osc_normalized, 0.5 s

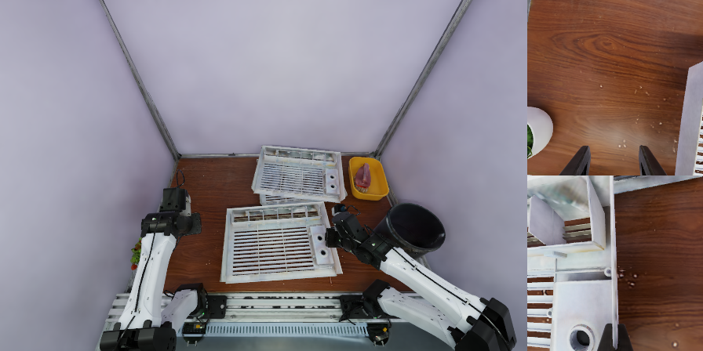R 227 -183 120, 57 17 -81, 4 -98 -17, 4. L 227 327 192, 41 7 -91, 17 -99 0, 41. Camera -112 53 891, 63 2 -78, 0 -100 -2

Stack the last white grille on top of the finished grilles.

[0.013, 0.050, 0.457, 0.158, -0.090, -0.012, 1.00, 0.000, 0.000, 0.000, 0.000, 0.000, 0.000, 0.10]
